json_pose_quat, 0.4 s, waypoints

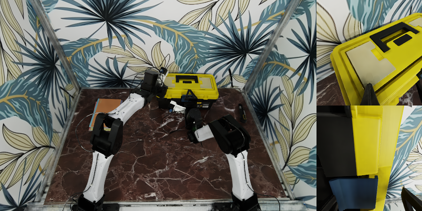R 542 -138 148, 100 -4 8, -8 1 100, 94. L 582 0 189, 71 -49 -50, -57 -82 0, 0. Camera -116 48 897, 62 -2 -78, -1 -100 1
{"right": {"position": [0.542, -0.138, 0.148], "rotation": [0.532, 0.488, 0.471, 0.507], "gripper": 0.094}, "left": {"position": [0.582, 0.000, 0.189], "rotation": [0.147, 0.827, -0.259, 0.478], "gripper": 0.000}}

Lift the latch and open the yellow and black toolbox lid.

{"right": {"position": [0.528, -0.137, 0.180], "rotation": [0.530, 0.489, 0.452, 0.525]}, "left": {"position": [0.572, 0.006, 0.166], "rotation": [0.144, 0.846, -0.266, 0.439]}}
